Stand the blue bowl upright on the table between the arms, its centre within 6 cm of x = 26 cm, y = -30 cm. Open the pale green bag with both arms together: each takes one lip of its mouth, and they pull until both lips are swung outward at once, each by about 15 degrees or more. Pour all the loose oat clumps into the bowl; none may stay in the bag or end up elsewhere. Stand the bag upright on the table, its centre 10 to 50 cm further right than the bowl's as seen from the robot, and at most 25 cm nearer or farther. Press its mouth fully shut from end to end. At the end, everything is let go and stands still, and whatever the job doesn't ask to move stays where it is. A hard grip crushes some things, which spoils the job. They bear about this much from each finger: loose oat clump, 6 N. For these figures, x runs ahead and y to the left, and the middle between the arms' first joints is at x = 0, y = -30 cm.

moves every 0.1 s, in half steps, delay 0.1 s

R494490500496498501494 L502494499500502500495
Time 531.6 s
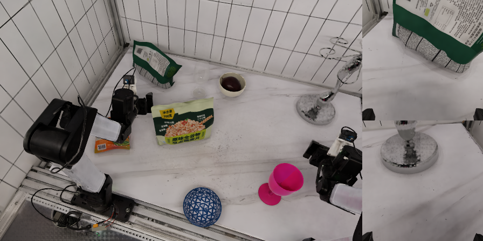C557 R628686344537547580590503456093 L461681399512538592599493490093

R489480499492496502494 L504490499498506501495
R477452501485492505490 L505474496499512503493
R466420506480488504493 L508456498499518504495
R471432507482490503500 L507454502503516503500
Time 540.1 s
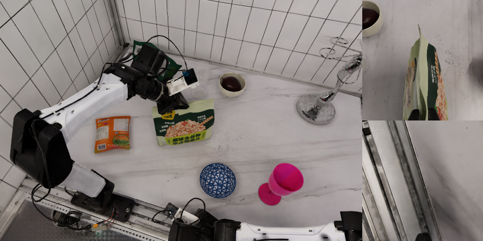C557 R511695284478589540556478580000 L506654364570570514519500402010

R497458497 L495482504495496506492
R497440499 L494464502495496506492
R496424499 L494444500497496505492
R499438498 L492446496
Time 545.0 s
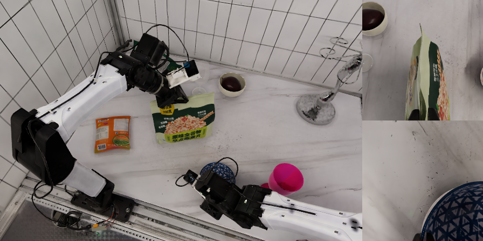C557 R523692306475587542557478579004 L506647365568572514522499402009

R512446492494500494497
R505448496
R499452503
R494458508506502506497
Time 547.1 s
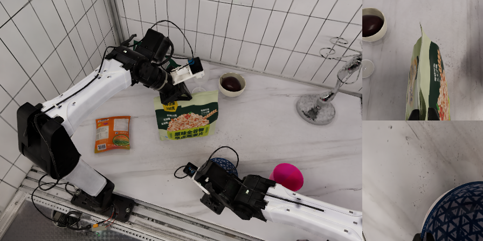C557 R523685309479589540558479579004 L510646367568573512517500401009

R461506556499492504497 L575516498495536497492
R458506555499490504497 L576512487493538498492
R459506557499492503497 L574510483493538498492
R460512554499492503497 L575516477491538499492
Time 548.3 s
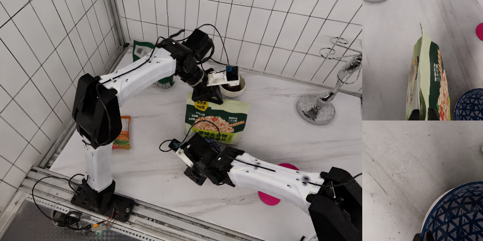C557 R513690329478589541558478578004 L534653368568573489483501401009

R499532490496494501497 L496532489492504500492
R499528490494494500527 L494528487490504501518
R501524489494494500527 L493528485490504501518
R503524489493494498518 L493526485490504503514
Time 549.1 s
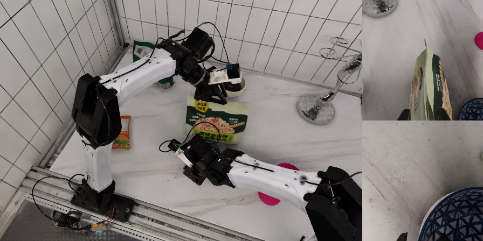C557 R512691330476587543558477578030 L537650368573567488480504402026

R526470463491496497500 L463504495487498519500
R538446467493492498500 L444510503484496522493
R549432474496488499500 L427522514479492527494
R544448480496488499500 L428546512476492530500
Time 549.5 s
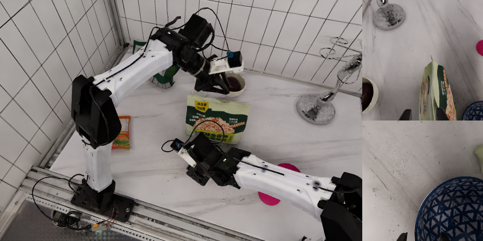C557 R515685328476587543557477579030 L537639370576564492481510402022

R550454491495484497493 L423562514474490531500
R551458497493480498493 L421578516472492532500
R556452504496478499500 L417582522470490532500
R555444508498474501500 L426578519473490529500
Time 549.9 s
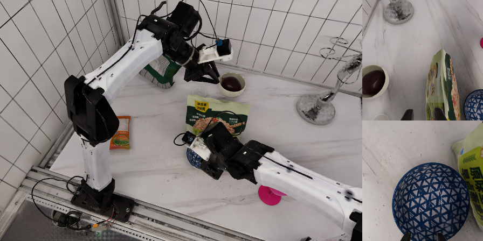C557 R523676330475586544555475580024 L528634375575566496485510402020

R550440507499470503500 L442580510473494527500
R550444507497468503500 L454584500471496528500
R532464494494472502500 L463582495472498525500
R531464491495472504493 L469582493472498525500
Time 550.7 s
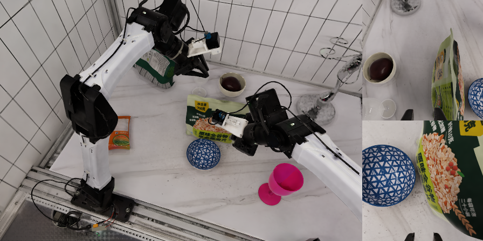C557 R542659341469584545543470585017 L521634380573568498488510401020

R521462500495466506500 L476578491474496523500
R526458511496466508500 L481560487479498519500
R522464529496464508500 L486532490489498512500
R509478535494460508500 L489510493496500508500
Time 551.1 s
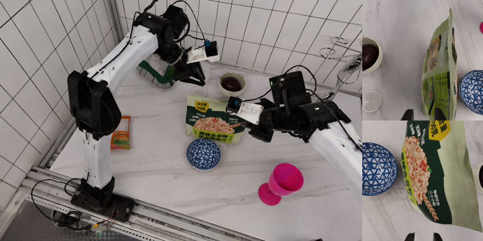C557 R549649347464581547535465587017 L519643379568573491489498401020

R499486536494458508500 L495500497
R486488536494460508500 L498494501
R474492531494462508500 L501492504
R468494527492466509500 L502490506
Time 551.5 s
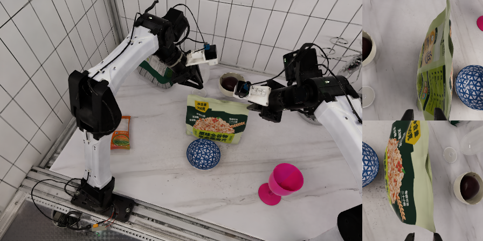C557 R552644358458579544523462590017 L518645378566575489489495401020

R473504513490472509500 L504492505
R470510503488478510500 L503496503
R472512498486482510500
R470512499486484510500
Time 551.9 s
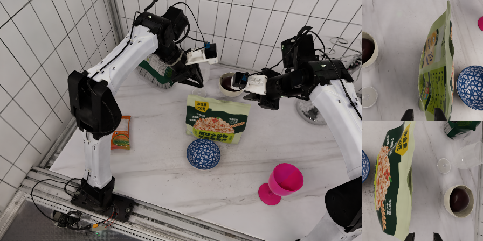C557 R550641365454578542514460591017 L518644378566574490489496401020

R470512497486486509500
R471516494486488509500
R476516491486490509500
R471518488486490509500
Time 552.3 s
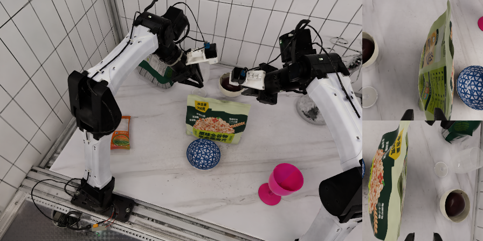C557 R549640368452578541512460591017 L518644378566574490489496401020

R467518487486492509500
R465518488486492509500
R469518487486492509500
R477518486486494509500
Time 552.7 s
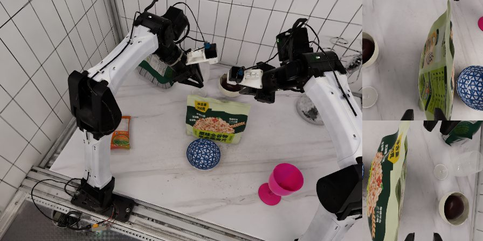C557 R547640369452578540510459591017 L518644378566574490489496401020

R481518485486494509500
R480520483486494509500
R480518483485494507500
R480520483485494507500
R483516484487496506500
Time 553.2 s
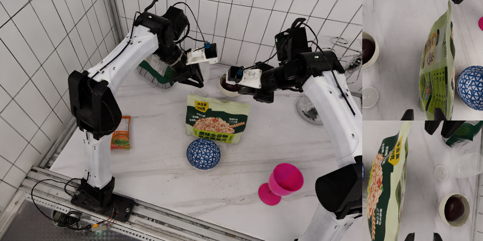C557 R546641369451578539510461591017 L518644378566574490489497401020

R488512487491496505500
R493504492495498504500
R497504497
R499504498
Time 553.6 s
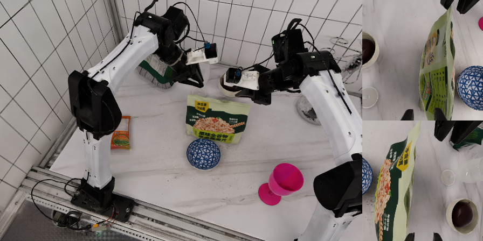C557 R544642367448578535509465593017 L518644378566574490489497401020

hold
R503504501
R503504501
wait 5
R493508492497498499500
R489514485496496499500
R484514482496496499500
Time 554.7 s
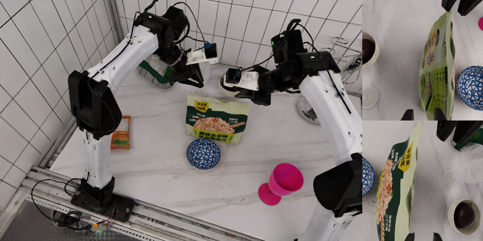C557 R544643366448579533509466594017 L518644378566574490489497401020

R487504485
R488494489502496499500
R491490490
R488490487502496499500
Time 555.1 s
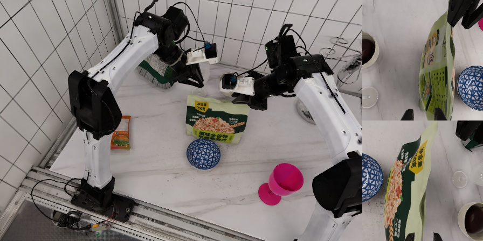C557 R542647364448580529507470595017 L518644378566574490489497401020

R487492485
R487490485502496499500
R492490488
R497484490
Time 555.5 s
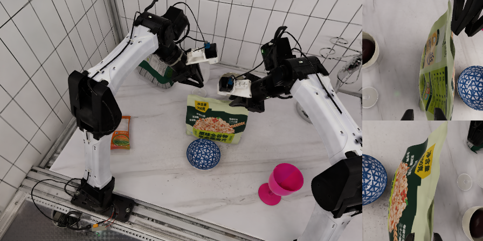C557 R540648363448581526505472596017 L518644378566574490489497401020

R500484492
R500484492
R500482492
R500480494
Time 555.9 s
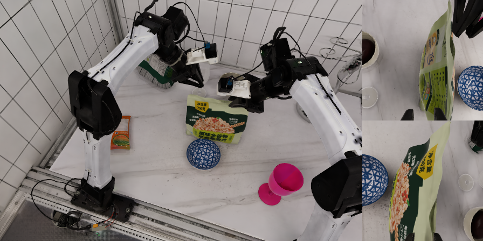C557 R540649363448581526504472596017 L518644378566574490489497401020

R500480494
R500480494
R501482496
R501488497
R502496499
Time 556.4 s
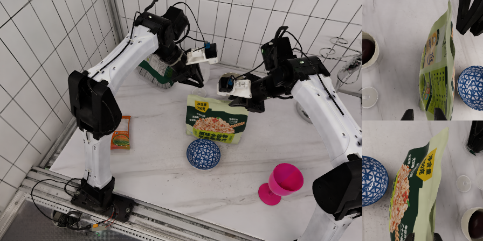C557 R540647362447581527504471595017 L518644378566574490489497401020

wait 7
R502514506497500499500 L501500497
R501526510494500500500 L505500494499498498500
R500536513491500499500 L512500490
R500548515489500497500 L518502484
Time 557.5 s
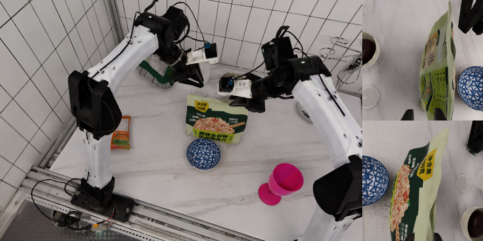C557 R540647362448581527504471595017 L519644379566574490489497401020

R498556515487500498500 L522496476501498496500
R498560515487500498500 L525492473505500494500
R498558515487500498500 L523486472505498494500
R500560515485500498500 L522474476508498493500
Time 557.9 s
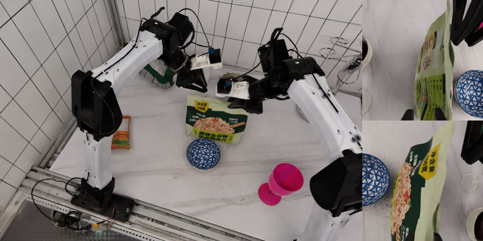C557 R539651363448582524504474597017 L522648376566574488489494401020

R500566515484500496500 L516472483508496493500
R500572515482500497500 L509474487509496495500
R499568511482500497500 L503480491508496498500
R502560506484502496500 L500482494506496498500
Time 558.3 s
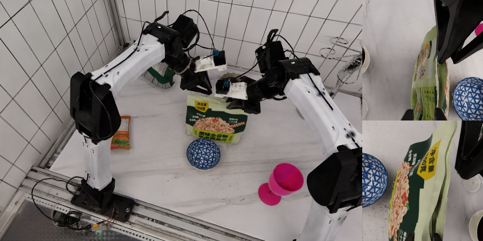C557 R539654364448582523504476597017 L525647374568573489489495401020

R504564505482502495500 L498482494506498498500
R504570505482502495500 L496482493506498498500
R504576505479502494500 L494484494506498500500
R504580505479502494500 L494484494506498500500
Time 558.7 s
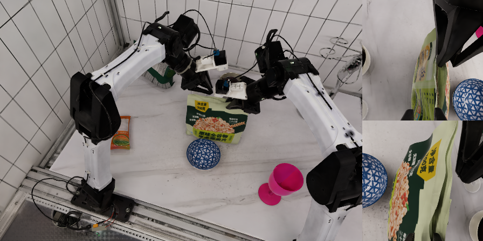C557 R539654364448582522504476597017 L526646374568572489490495401020

R504578505479502494500 L496484495506498498500
R505574503479502494500 L497488497
R506570500479502494495
R506570500479502494495
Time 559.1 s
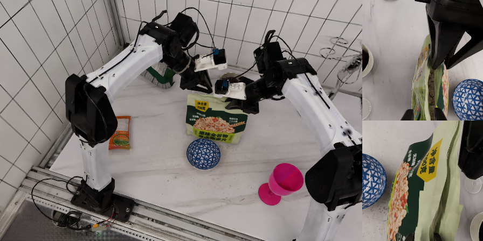C557 R538655365448582522504477597016 L525644373569572492490498400020

R506570500479502494494 L501506502
R508570498479502494495 L500504500
R508570498479502494495
R506572494479502492495
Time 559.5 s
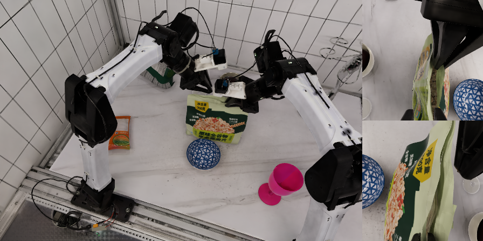C557 R538655366447582523504476597006 L525644373569572492491498400020

R506572494477502493500
R508572493477502493500
R508572491477502493500
R508572491477502493500
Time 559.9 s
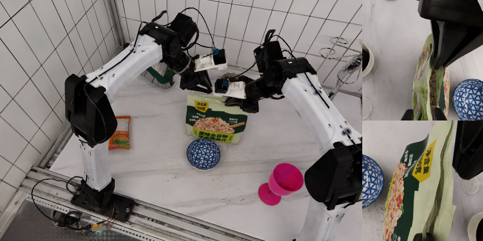C557 R538655366447582523503475597004 L525644373569572492491498400020

R508570493477502493506
R508572491477502493500
R508572491479502492500
R508572491479502492500
R508572491479502492500
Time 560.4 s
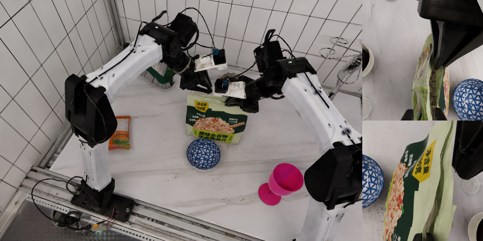C557 R538655366447582522503476597004 L525644373569572492491498400020

R508572491479502492500
R508572491479502492500
R508572491479502492500
R508572491479502492500 L504514499497502503500
R508572491479502492500 L508526500495502506500
R508572491479502492500 L509536501492502507500
R508572491479502492500 L508546506490502507500
R508572491479502492500 L507552508488500510500
R508572491479502492500 L507552508488500510500
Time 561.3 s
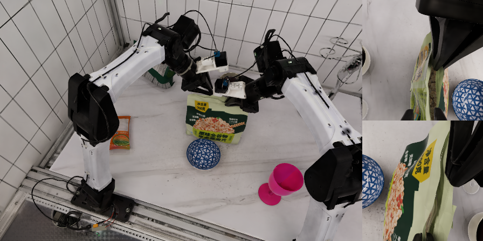C557 R538655366447582522503476597004 L526647373568573490490496401020

R508572491479502492500 L505550509490500509500
R508572491479502492500 L504548507490500509500
R508570491479502492500 L504540505492500507500
R508570491479502492500 L502544508490500509500
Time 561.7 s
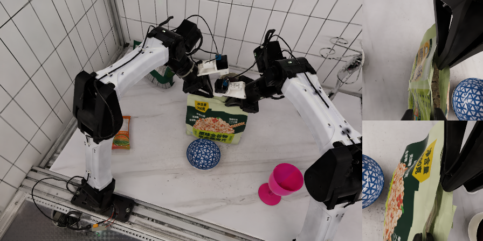C557 R538655366447582522503476597004 L527651373566574487490492401020

R508570491479502492500 L503550510490500509500
R508568491479502492500 L503552510491500511500
R508568491479502492500 L500546513493498511500
R508564491481502493500 L498540513495498510500
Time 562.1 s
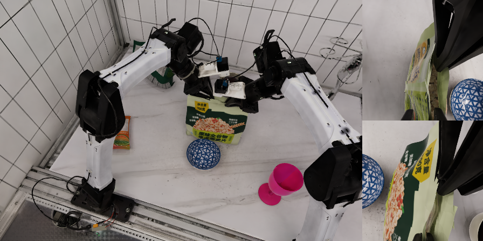C557 R538656366447582522504476597004 L527653373566574484489489401020

R506564492481502493500 L498540513497498509500
R508564491481502493500 L497536509497498509495
R508564491481502493500 L498534507497498509495
R508564491481502493500 L498530507497498509492
R507564489481502493500 L496528508497498509493
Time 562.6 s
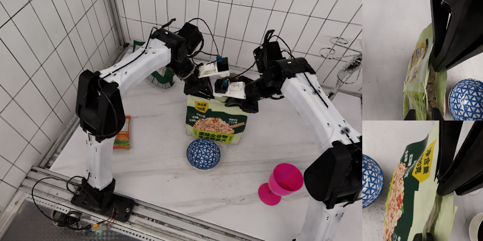C557 R538656366447582522504476597004 L527653372566574483489488401015

R507564489479502494500 L496528508499498509495
R507564489479502494500 L497528511501498510495
R507564489479502492500 L496528514501498510495
R507564489479502492500 L496528514501498510495
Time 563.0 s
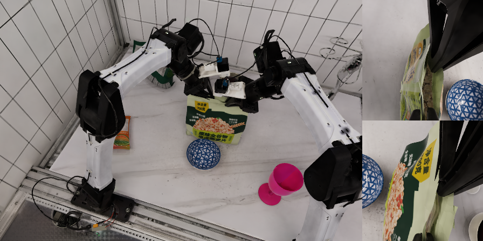C557 R538656366447582522504476597004 L528653372566573483490486402007

R507564489481502491500 L495528512503500510495
R508564491481502491500 L497528509502502508500
R508564491481502491500 L497528509502504508500
R508564491481502491500 L497528509502504508500
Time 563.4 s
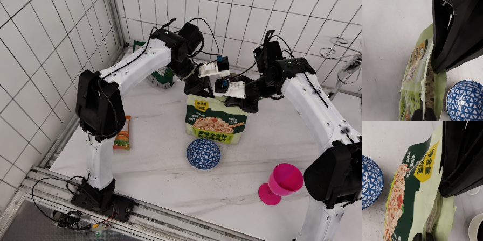C557 R538655366447582522504476597004 L528653372565574484492486401005

R506560486483496493500 L496526514500498506506
R505554482487490493500 L495524518498494507500
R504548474492480494500 L496520526493486504500
R504540465496472495500 L497516532490478503500
R503532455499464496500 L497514539487472500500
R503526449501458497500 L496510547485466498500
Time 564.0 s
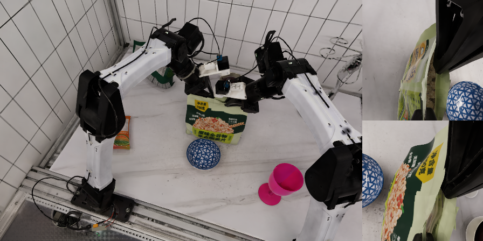C557 R538655366445580522499473596004 L528653372566574484495483402005

R504520444503456497500 L496508554487464498500
R503516441501458496500 L495504558491466497500
R502514439500462494500 L494502561494468495500
R502510439498466494500 L494502561498470494500
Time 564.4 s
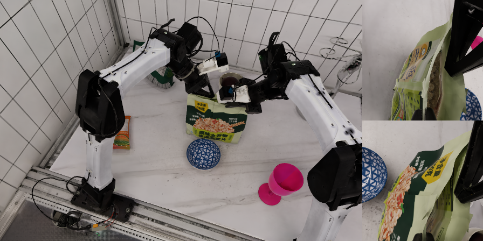C557 R538655364440577519485465593004 L527653373567572484506473404005

R501508435496466493500 L494500561501470496500
R501506435496468493500 L494500563503470495500
R501502435496470493500 L492498563505472496500
R501502435496472493500 L492498563508474498500
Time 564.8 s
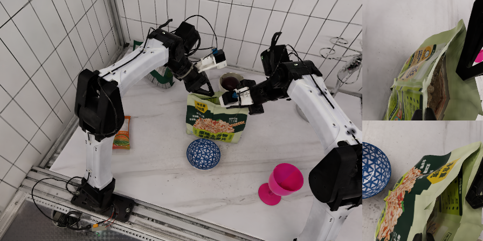C557 R539654363437576517476461589004 L527653375570570484514466407004

R499502437493476492500 L493498559512478498500
R498502440489482493500 L493498559514482498500
R499504444487486493500 L494498556516484497500
R497504444486488494500 L494498554516484497500
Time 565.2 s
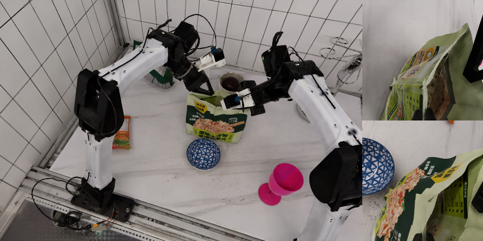C557 R539654362437576516470458586004 L527653376570570485517463409004

R497504444486488494500 L494498554516486497500
R497504444486488494500 L494498554518486498500
R498504446486490494500 L494498554518486498500
R498504446486490494500 L494498554518486498500
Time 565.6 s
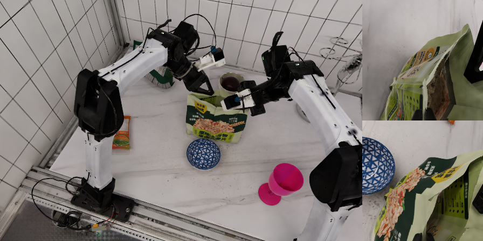C557 R539654362437576515470458585004 L527653376570570485518462409004

R497504451486490494514 L495498550516488499514
R498504454486492496507 L495498545514490498507
R498500467491494499512 L496498533510492499511
R498496486496498501506 L497498518503496497506
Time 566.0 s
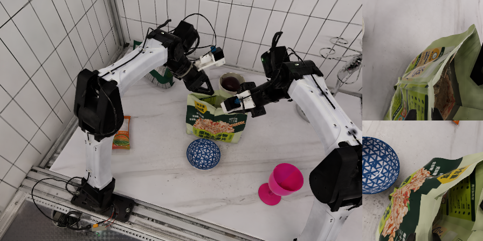C557 R539655360438577513468459586015 L527653377570571488520465408015

R498492494499500503509 L498496507501498497509
R499484509504502505500 L498492494495502497505
R499468511502504508500 L498480492496502495500
R501452510502506512500 L495466491496502493500
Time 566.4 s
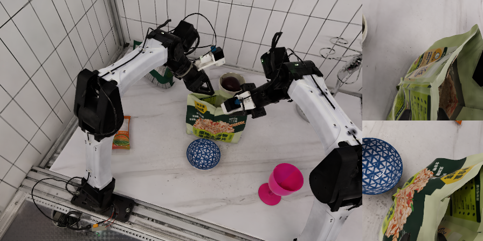C557 R539656359438578512468461586024 L527653378569571489520466408024

R502430508501506516500 L494446495498502488500
R505414503500508521500 L492428500502502485500
R515420500496510528516 L481428500504502478516
R520434496492512534516 L471434494507504475516
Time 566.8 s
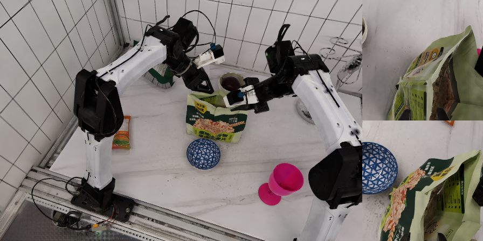C557 R541649361436576514472461588028 L526650378570571489518467407028

R532456496486514542521 L453448483511504469521
R539462498486516548513 L445450477517506461513
R543470497485516553519 L440450477522508456519
R542468500488516556513 L445448484527508452513
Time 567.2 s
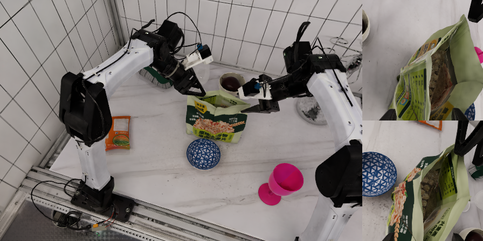C557 R549648361427567514487467594055 L517650376575565490516467407056

R539460503494516556518 L447452485531510451518
R537456505497516557512 L449456482531510451512
R533468506497518557511 L458470486531512453511
R527480506498518555505 L467484487531512453505
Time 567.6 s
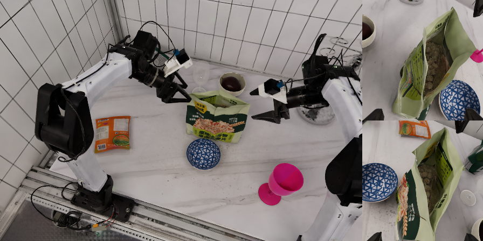C557 R558651361416552517505478597077 L506651374585553495511474404077

R516506504499516551507 L482508491530512455507
R506514506502516547505 L492524494529512458505
R501494510512510538500 L501504502527510465500
R502490514515512535506 L502504508529508466505
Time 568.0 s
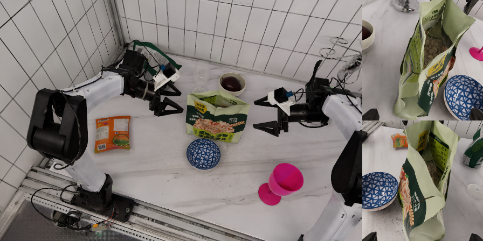C557 R561663360409536521520494598085 L502660371591541497506479402085

R504486520519512534506 L502510512527508466505
R506492513516510533500 L498522507520506469500
R508486519517510528500 L498522507516506472500
R509474522522508525500 L499508509517506474500
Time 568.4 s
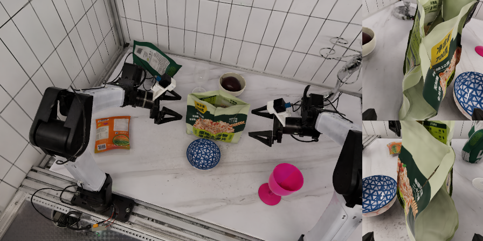C557 R561672359407526526528502596090 L502668372595532499503488401090

R508472519522506523500 L500500508516506476500
R508466519522504518500 L498496507512506479500
R508462519522500516500 L497494503509506481500
R507460515521498514500 L496490501507506483500
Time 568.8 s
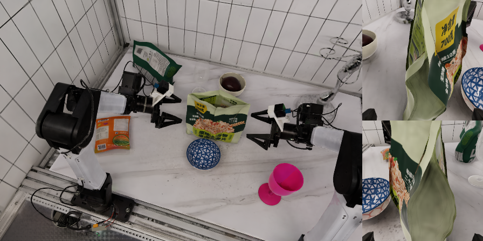C557 R561676360407518532533505594090 L502673373597526500501494400090

R507468510519498513500 L497492499505506484500
R506480505514498512500 L497492497504506486500
R506486505512498511500 L495496497502504487500
R508486504514498510500 L495496497502504487500
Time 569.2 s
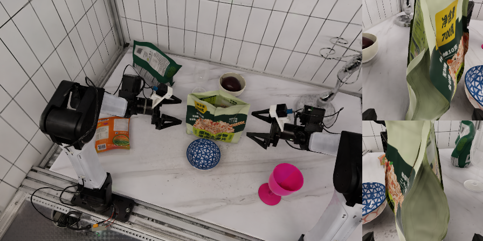C557 R562677361407513534535506593090 L502675373598522500500498400090

R508478504515496508500 L495492497500504487500
R505472503516496505500 L495486497501504489500
R505468503516494504500 L495480497499504490500
R504470499515494502500 L494482495500504492500
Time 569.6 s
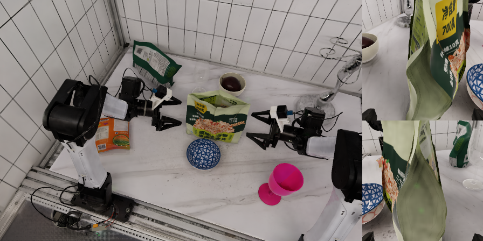C557 R562678362407510536536507593090 L502677373598520500501499400090

R504474499513494502500 L494484495498504492500
R504474499513494502500 L494484494496506493500
R503476501513496500500 L496486495498504494500
R503480501510498499500 L499490496499504496500
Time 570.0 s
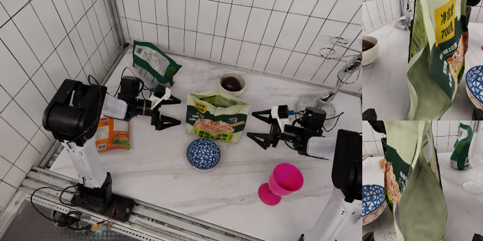C557 R562677362406509534535506594090 L501676373598518499500499400090

R501484504508498500500 L501492497
R501484504508500498500 L500494500
R501486504506500498500 L501496502
R501490504 L501496502
